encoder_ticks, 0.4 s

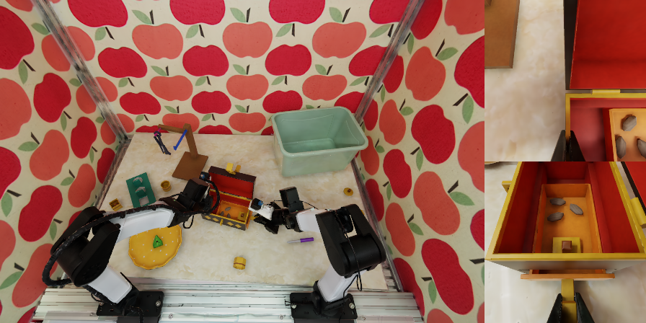R joints 17 98 35 6 -40 -46, 287 -106 27, 22 73 -65, 96 -28 1, 14. L joints -36 96 49 -6 -13 -15, 350 96 65, 61 -17 -78, -27 -96 0, 4. Camera -87 -64 885, 61 2 -79, 1 -100 -1
2238,3165,2444,2117,1596,1527,14,1643,3140,2611,1983,1903,1873,4

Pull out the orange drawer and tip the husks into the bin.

2085,3112,2400,1928,1509,1303,0,1643,3140,2611,1983,1905,1874,0
